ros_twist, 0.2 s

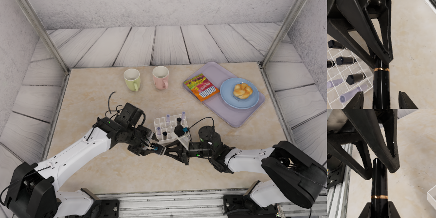R 193 12 116, 11 95 -29, 90 -22 -38, 19. L 209 64 136, 3 -59 -81, -83 44 -34, 40. Camera -83 26 873, 53 -1 -85, -3 -100 -1

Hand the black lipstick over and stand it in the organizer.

right_twist: {linear: {x: 0.000, y: 0.000, z: 0.000}, angular: {x: 0.00, y: 0.00, z: 0.00}}
right_gripper: {position: 0.007}
left_twist: {linear: {x: 0.002, y: 0.001, z: -0.004}, angular: {x: 0.01, y: 0.00, z: 0.00}}
left_gripper: {position: 0.040}
